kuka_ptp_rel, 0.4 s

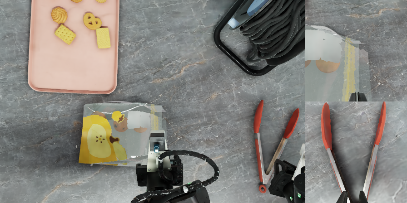R joints 24 40 26 -47 21 33, 192 -290 85, 55 -16 -82, -27 -96 0, 15. L joints -63 88 46 -13 -33 -59, 242 29 78, 69 -17 -70, 2 -97 25, 2. Camera 293 209 854, 8 -21 -98, -1 -98 20

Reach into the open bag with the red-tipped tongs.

R: PTP_REL {A1 -2.62, A2 1.92, A3 -4.83, A4 7.69, A5 -1.26, A6 -2.53}
R: GRIP(83.7)
L: PTP_REL {A1 2.09, A2 -5.82, A3 -3.26, A4 2.93, A5 4.13, A6 -0.07}
L: GRIP(0.0)
